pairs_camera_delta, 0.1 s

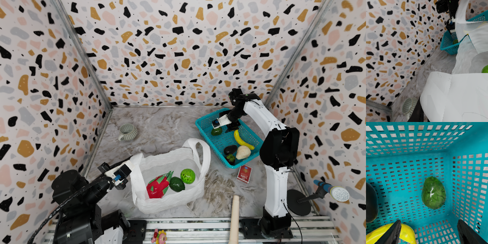R 234 23 860, -25 49 84, -37 -85 39, 74. L -184 131 528, 53 -52 67, 61 78 13, 7. Camera 794, 1 -64 -77

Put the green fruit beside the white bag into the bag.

R: position x=+10 y=-17 z=+7 rotation rx=+4.5 ry=+0.5 rz=-0.2 grip=+1 | L: position x=+0 y=+0 z=+0 rotation rx=-0.1 ry=+0.0 rz=-0.1 grip=-7
